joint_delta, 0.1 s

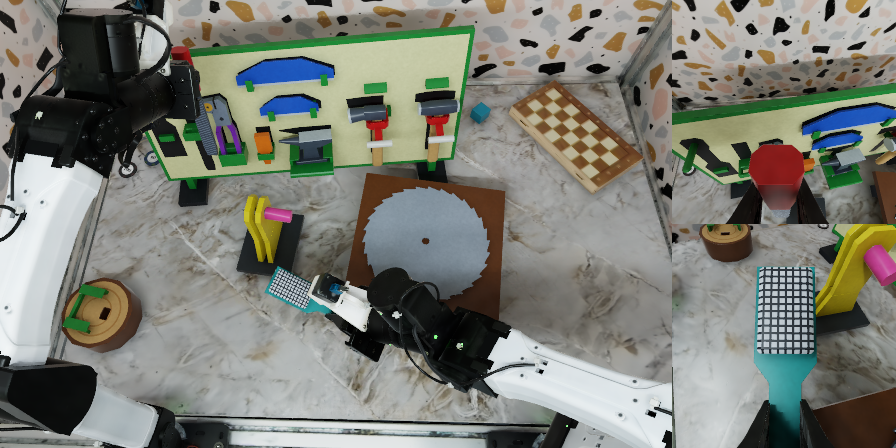R joints 57 78 40 0 -7 -8, 193 29 135, 33 72 -61, 92 -38 4, 22. L joints -10 95 107 -49 -2 -4, 457 231 357, 80 -11 -58, -11 -99 4, 24. Camera -13 -21 860, 44 7 -90, 3 -100 -6

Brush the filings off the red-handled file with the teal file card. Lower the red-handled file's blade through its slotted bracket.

R568588542418505496478 L540556565514448487476
